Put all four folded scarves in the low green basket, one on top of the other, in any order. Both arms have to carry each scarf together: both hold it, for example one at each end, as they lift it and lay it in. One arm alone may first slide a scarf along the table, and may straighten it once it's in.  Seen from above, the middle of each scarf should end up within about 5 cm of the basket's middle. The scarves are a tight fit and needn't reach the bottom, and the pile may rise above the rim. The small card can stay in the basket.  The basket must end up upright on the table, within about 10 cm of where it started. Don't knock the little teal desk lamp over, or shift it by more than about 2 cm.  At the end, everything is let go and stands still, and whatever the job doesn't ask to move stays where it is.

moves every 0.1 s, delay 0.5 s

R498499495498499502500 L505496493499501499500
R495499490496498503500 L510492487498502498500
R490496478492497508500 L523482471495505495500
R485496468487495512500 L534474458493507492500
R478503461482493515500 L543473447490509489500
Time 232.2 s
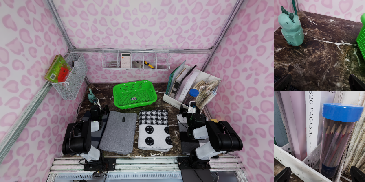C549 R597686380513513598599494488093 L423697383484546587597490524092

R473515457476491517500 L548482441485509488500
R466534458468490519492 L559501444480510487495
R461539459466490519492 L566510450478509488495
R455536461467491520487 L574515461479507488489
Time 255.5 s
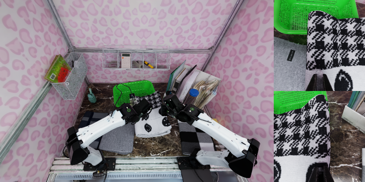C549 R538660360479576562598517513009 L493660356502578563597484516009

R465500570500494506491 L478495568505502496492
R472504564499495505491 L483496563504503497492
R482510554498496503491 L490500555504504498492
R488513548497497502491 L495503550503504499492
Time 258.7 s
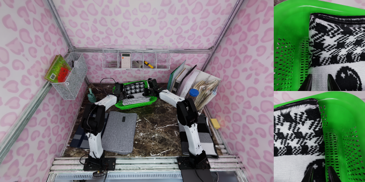C549 R517696421467571562594526520025 L466695411508575566595475518026

R499513493496498499500 L497501502
R499512494496498500500 L497498503
R500510496497499500500 L497498503
R500508497 L497498502
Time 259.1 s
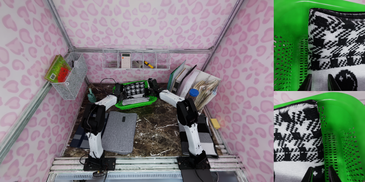C549 R517696421467571562594526521025 L466698410508576565595475518026

R501507498 L498499501
R501507498
R501507498
R501507498
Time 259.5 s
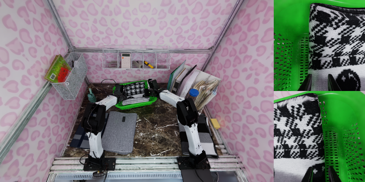C549 R517698420465572560594527522025 L466698410508576565595475517026

R501506498
R501506498
R501506498
R501504498
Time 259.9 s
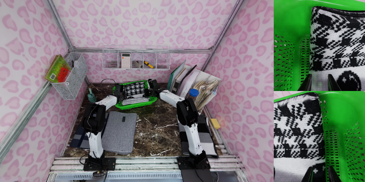C549 R517698420465572559594527522025 L466698411507575566595475518026

R501501498
R501501498
R501501498
R502501499
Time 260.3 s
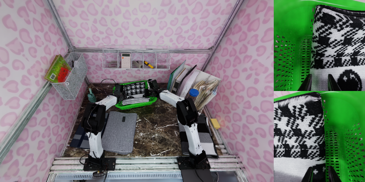C549 R517699420465573559594527522025 L465698411507575566595476518026

R501500498
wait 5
R501493498 L500493499
R502486497 L500485497
R502467495 L501467495
R502449493 L502448494
R501429492 L503427493503500499500
R499409495507500503500 L504415490505500499500
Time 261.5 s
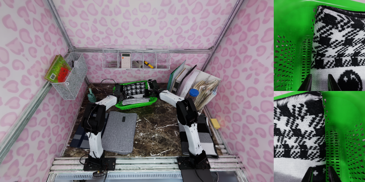C549 R517699420465573559594527522025 L465698411507575566595476518026

R499402484511500505500 L506425472504500499500
R501405471513500506500 L509443453
R505424447513500506500 L515468428
R507443432512500506500 L516485412
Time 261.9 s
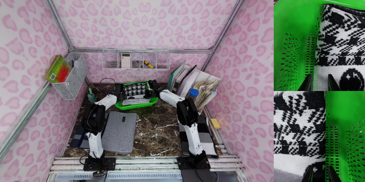C549 R520700415469580551595525519025 L465692409506578563595477519026

R508457426512501507500 L515495405
R505457432515503509500 L514493408
R490460441517507512505 L504496420501498501507
R476464447518511515505 L494501430501499502507
